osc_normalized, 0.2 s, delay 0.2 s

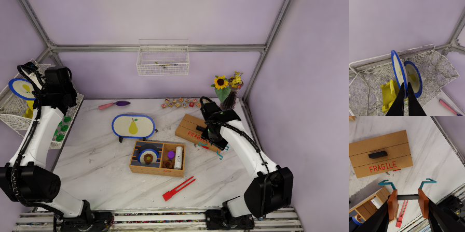R 280 -256 195, 23 -18 -95, -62 -78 0, 62. L 402 464 415, 41 89 -20, 90 -43 -3, 4. Camera -125 -61 881, 63 -2 -77, -2 -100 0

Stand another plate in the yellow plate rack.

[0.000, 0.000, 0.000, 0.000, 0.000, 0.000, -0.32, -0.030, 0.007, -0.080, -0.090, 0.055, 0.018, 1.00]
